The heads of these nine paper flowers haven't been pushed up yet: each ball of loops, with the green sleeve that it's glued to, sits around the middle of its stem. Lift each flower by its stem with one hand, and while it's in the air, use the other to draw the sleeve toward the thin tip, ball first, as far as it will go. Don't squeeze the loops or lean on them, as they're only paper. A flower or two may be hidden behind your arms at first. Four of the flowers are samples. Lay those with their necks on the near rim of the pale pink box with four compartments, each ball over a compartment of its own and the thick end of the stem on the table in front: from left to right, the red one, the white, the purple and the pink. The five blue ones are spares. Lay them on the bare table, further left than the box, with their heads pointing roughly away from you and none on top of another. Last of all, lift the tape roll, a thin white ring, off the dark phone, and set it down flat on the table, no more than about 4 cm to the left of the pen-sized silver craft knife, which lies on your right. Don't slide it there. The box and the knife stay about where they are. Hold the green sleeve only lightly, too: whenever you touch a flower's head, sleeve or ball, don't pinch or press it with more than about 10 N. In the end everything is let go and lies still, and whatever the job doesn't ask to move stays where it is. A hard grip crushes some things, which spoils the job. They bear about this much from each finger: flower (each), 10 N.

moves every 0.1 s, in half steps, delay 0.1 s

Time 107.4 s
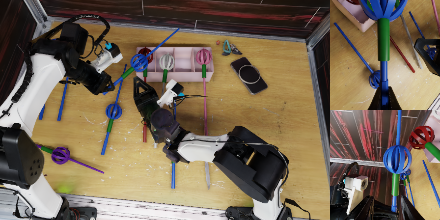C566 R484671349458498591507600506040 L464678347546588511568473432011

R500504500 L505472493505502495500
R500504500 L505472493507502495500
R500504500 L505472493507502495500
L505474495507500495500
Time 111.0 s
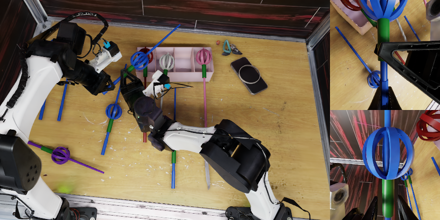C566 R473672357457499590507600504030 L465675346548587514567474431011

hold
hold
R500498500500500500484
R500498500500500500484
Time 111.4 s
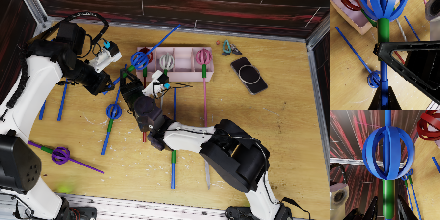C566 R473672357457500590507600504022 L465675346548587514567474431011

R500498500500500500491
R500494498
R500494498
R500494500
R502494502 L496500498
R502494504502498502500 L494500497500502500500
R509494511 L487502490
R516494516 L479502480
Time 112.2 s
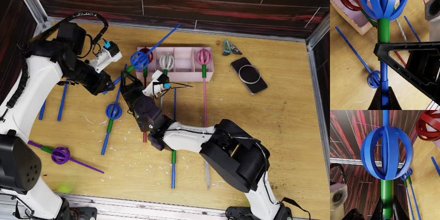C566 R473672357457500590508600503015 L465675346548587514567474431011

R525490525 L474502469
R534484532 L465496458
R541478535505500505500 L458492453
R543478537505500505500 L458490449502506502500
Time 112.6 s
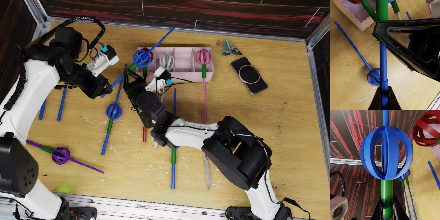C566 R475674361455503589510600502015 L462677344548587514568473432011

R545476535505500505500 L460488450502506502500
R544474533505500505500 L460486450502506500500
R542474529505502505500 L464486454
R542474527505502505500 L466484456
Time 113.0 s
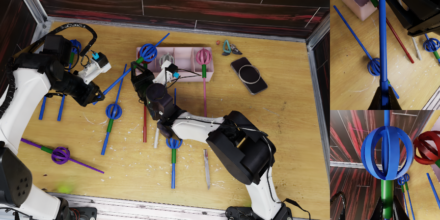C566 R480674367455502589509600502015 L456678338547587513568473432011

R535472522505504505500 L473482463
R532472516505504505500 L478482470504502500500
R526472511505504505500 L485482478
R521472508505504505500 L488480481
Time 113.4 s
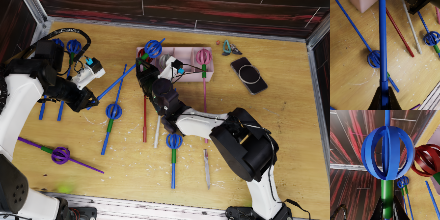C566 R484674370455502589509600502015 L452678334547587512568473432011

R521472508505504505500 L490482483
R523472507505504505500 L490482483
R521472506505504505500 L490480485
R521472506505504505500 L490480487
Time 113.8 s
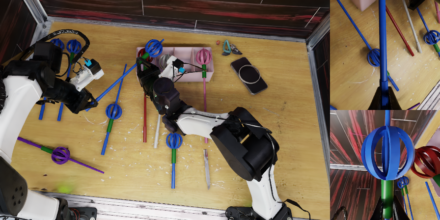C566 R484674371454502589509600502015 L452678333547587512568473432011

R519472504505504505500 L492480487
R518472502505504505500 L493480489
R518472502505506505500 L493480489
R518472502504506503500 L495482491
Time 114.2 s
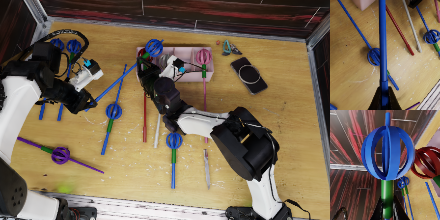C566 R484673371454502589508600502015 L451677333547587513568474431011

R519478504504506503500 L499488492
R514486502502504502500 L502496496
R512494503
R508498503 L500504498
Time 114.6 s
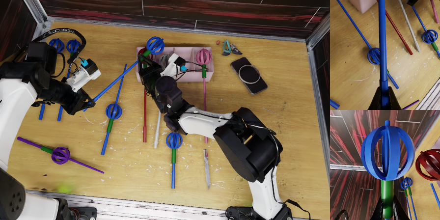C566 R485670371455500589507600504015 L451675332548587515567475430011

R508500503 L500504498
R506500503 L500504498
R506500503 L500504498
R504500503 L498504498
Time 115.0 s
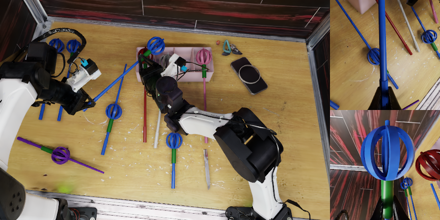C566 R486670371455500589507600504015 L451675332548587515567475430011

R504500503 L500504498
R504500503 L500504498
R504500503 L500504498
R504500503 L498504498
R504500503 L500504498
R504500503 L500504498
R504500503 L500504498
R506498503502504500535 L500504498
R506500501502502500535 L500504498
R497498492502498500520 L498502504
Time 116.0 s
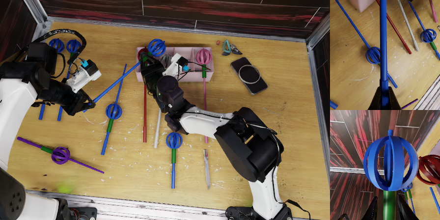C566 R491670374461499592506600504049 L451676330548587511567472431011

R475498475502488500500 L499500512
R487508461498488496500 L499500512
R498514448493488493500 L499500512
R512534418479486480500 L494496515504494502500
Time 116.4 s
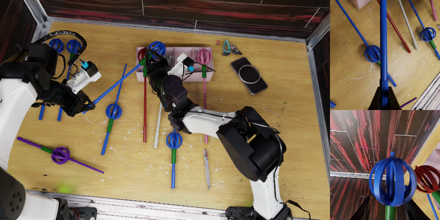C566 R494671372462501593508600502050 L451676330547587512567473431011

R518550397468486470500 L488492518506486503500
R524570362452482451500 L469480526511468509500
R523586338440480437500 L450470534516452512500
R525592320435474425500 L424464541524430519500
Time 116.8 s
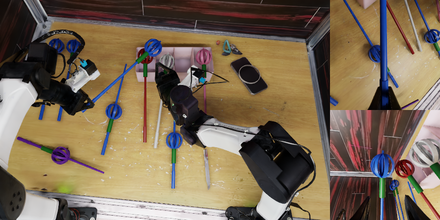C566 R501673358463516591519598490050 L449677332544588515572475436011

R530600313431472416500 L409460549531416524500
R537608310432470405500 L407492550531412524500
R547614305433468399500 L410524553529414523500
R551604306439462395500 L425570543521428520500
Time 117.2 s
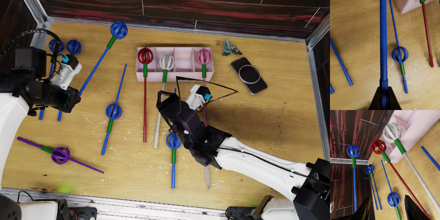C566 R505677333464549579550582471050 L438676336524590536592490463011

R556582312447460394500 L436592540514440516500
R553566318457454396500 L455582532512458513500
R551560323466450399500 L469570530511470509500
R547564339475450406500 L481542528511482505500
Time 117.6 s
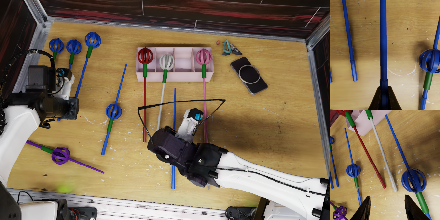C566 R508686304480578559587542474050 L429696336505593537599498490011

R543570360481452414500 L489518526512488503500
R537570393487462429500 L493498525512492503500
R533560420491470445500 L494490521512494503500
R526542450493482461500 L496490517510496501500
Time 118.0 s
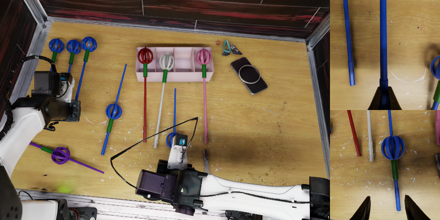C566 R510693288493585552599514491050 L429699337504592538600499493011

R524534467494488470500 L496490515508496501500
R525526477493492477500 L498490514508498501500
R522522479493492479500 L498490514508498501500
R521522477493492479500 L497492512506498501500
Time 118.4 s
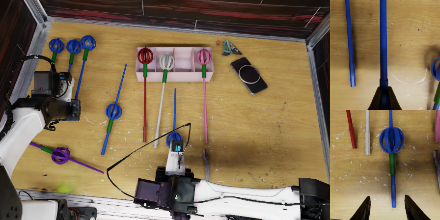C566 R510695285496585552599508494050 L428699337503592539600499494011

R521522477493494479500 L497494508
R521522477493494479500 L498494504
R521522477493494479500 L500496502
R520518481494494483500
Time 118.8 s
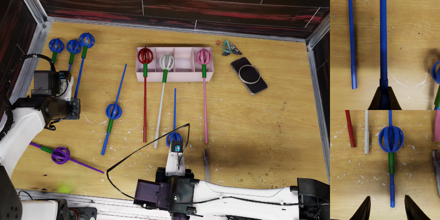C566 R511697284499586551600504496050 L428699338502591541600500495011

R515510488495496489500
R509504493495498495500
R503504494
R499502494
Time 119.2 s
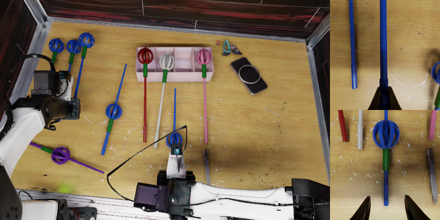C566 R514698283502586550600499497050 L428699338502591541600500495011

R498502496
R498502498
hold
hold
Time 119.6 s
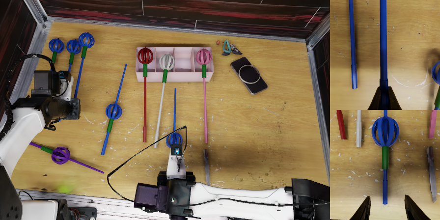C566 R514698283503587549600499497050 L428699338502591541600500495011

hold
R492506501502500504490 L499502508504500500500
R488512501503502506490 L500508516508500501500
R486528502501502506494 L500532516508500501500
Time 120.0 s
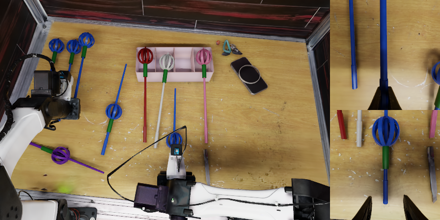C566 R513698283502587549600499498040 L428698339502590543600500495011

R490542503501502506500 L499556510506500499500
R494556503 L498578500
R496562500 L500588496496500500500
R494560501500504504500 L502574496496500500500
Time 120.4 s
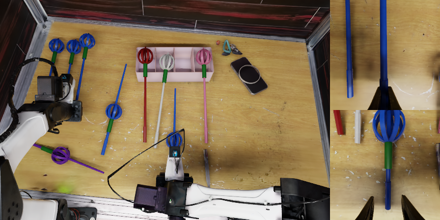C566 R513706282502587549600499498040 L428707339502590544600500495011

R496556500 L502558496496500500500
R496542500502504504500 L500534500
R500532500502504502500 L498522500
R498518500 L500518498
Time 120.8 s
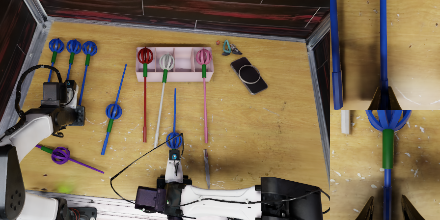C566 R513713282503587549600498498040 L428712339502590543600500495011

R500510502 L499518494
R502504502 L499520492
R504504502 L499520490494500499500
R506504501 L501518490
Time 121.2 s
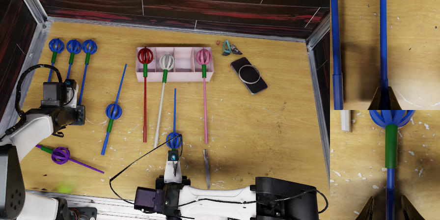C566 R512714282503587549600498497040 L428712339502590544600500495011

R506504501 L501510494
R504502502 L502504496
R504502502 L502504496
R504502502 L500504496
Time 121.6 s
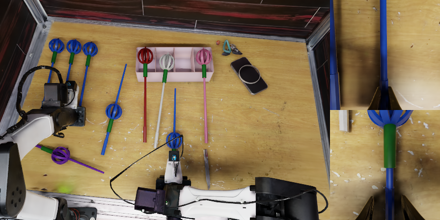C566 R512714282503587549600499496040 L428714339502590543600500495011

R504502502 L500504496
R504502502 L500504496
R504502500 L500502496
R504502500 L500502496
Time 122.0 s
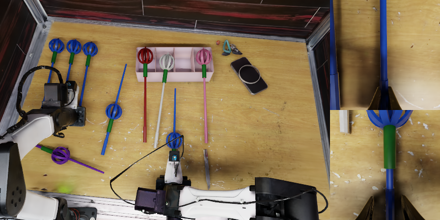C566 R512714282502587550600500496040 L428714339502590543600500495011

R504502500 L500502496
R504502500 L500502496
R504502500 L500502496
R504502500498498498469 L500502496498500500516
R504502500498498498469 L500502496498500500516
R504502498498498498484 L500500498500500500510
R503502496
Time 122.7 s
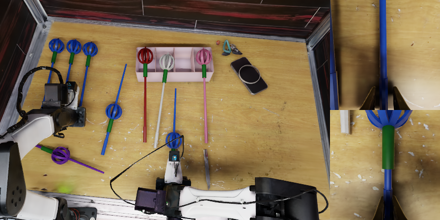C566 R512714283502586551600500496011 L428714338502591542600500495025

R503502496
R504500498
R510496497498500496500 L500498496498500500500
R516492496497500492500 L499496490496500500500
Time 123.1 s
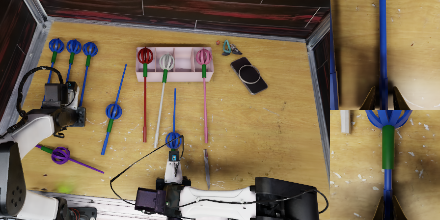C566 R512714283502586550600500497011 L428714338502591542600500495026

R516472498497502492500 L502478486494498499500
R512452503499502492500 L506462481494498497500
R487422524502508504500 L525430487498496486514
R451392548506512519500 L543398503507494477514
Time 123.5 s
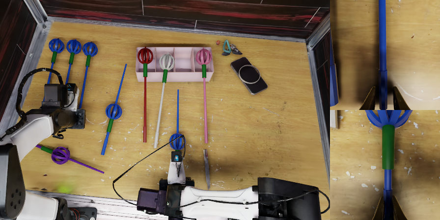C566 R517712281509588547600491496011 L428713334503593536600499496031

R409372584510516545500 L579372521516494464508
R390364606511516561500 L605364521520494451500
R380366621512508579500 L637368514515496442500
R368362627512498595500 L648372508510496434500
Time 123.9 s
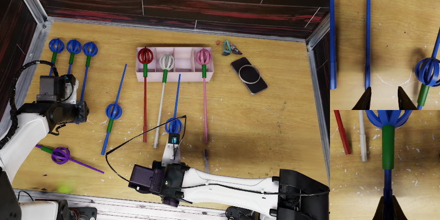C566 R506697295496588548598512486011 L440696336518588544598481498039

R371360618513482611500 L656370509503498429500
R373350612515470623500 L656366509501500427500
R395360595518462619500 L650368508498504430500
R411370583522456612500 L644370505496506434500
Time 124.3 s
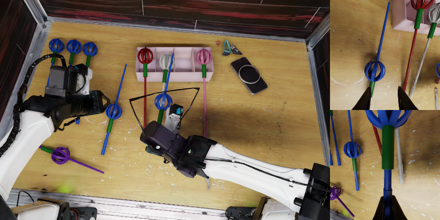C566 R497688310461580546586550487011 L459682338541580544590455498039

R426388569523460592500 L622388505495508446500
R439398560526464577500 L603408506495510456500
R447404545527474559500 L571436505496508470500
R456422534525482543500 L551450506500506480500
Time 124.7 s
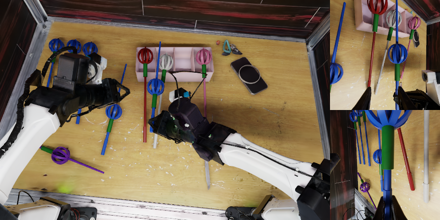C566 R494683321431560540564577495011 L476669338560569540576436497039

R462436523522488530500 L533460504502504486500
R468440522521494524500 L525464505505504489500
R474442521519496520500 L521466506507504491500
R476446521518498518500 L521468506507504493500
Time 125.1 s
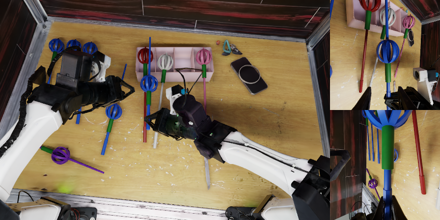C566 R491681321423553536557582501011 L479668338563568538574432499039

R479448523518500516500 L519468506507504493500
R481448523518500516500 L519468506507504493500
R483452522516502514500 L517472506507504493500
R484456520514502512500 L511482505505504495500
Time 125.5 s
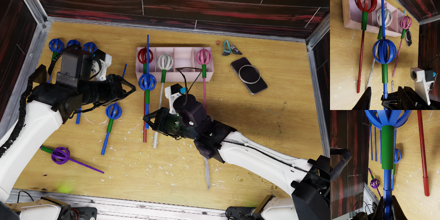C566 R490679321422550537555583503011 L480665338564566538572431498039

R488464516511502511500 L506490503
R492472513509502507500 L502494504
R495482509504502503500 L502496504
R498492504 L500498504
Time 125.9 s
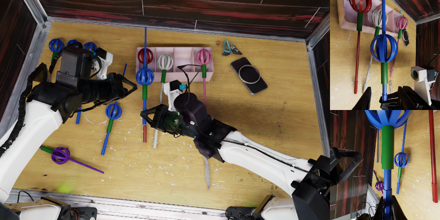C566 R488675323419545539551586507011 L481664339566565538571430496039

hold
R502504500
R502506500
R502504498
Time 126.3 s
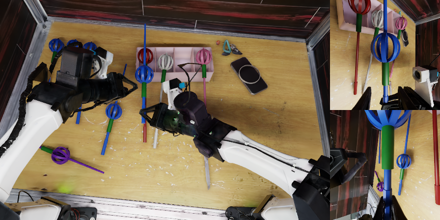C566 R488674324419544540550586508011 L481664339566564539571430496039

R502504498
R502504498
R502504498
R502504498
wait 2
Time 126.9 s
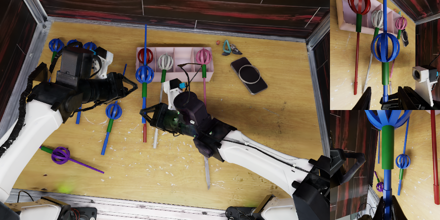C566 R488674324420544540551586507011 L481664339566564539571430495039

hold
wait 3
L507502505502498500500
L511504511504496500500
L526518513
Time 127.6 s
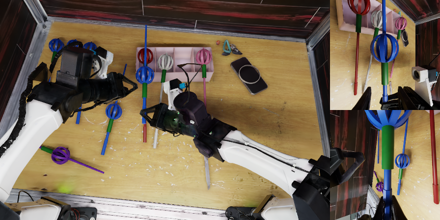C566 R488674324420545540551586507011 L481664339566564539571430494039

L536532512
L539548509
L537560504494494501500
L526556501492494503500
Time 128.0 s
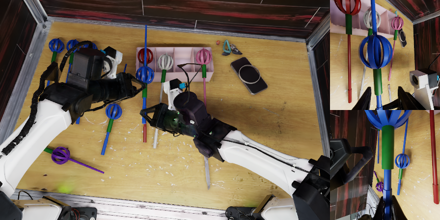C566 R488674324420545540551586507011 L488666340568562539570429491039

L518546500494494503500
L506530499496494502500
L500524498496494502500
L496520498496494502500
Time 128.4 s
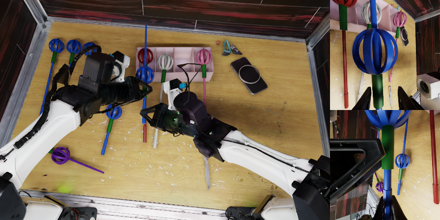C566 R488674324420545540551586507011 L492670341568563538570429492039

L496522497494494503500
L495522495494494503490
L495524495494494503490
L495520495494494503493
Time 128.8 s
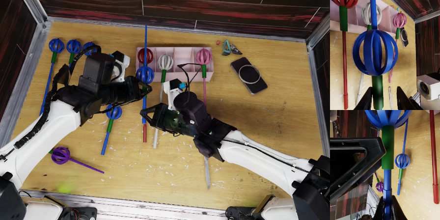C566 R488674324420545540551586507011 L492671341567563539570429493033

L496510498
L498502500
hold
L500500500500500500484
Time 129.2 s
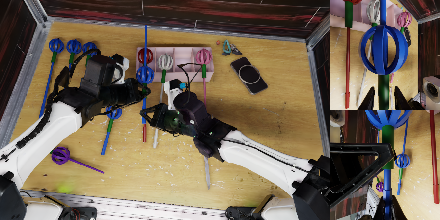C566 R488674324420545540551586507011 L491673340566564539571430496029

L500500498500502500484
L500500498500502500491
hold
hold
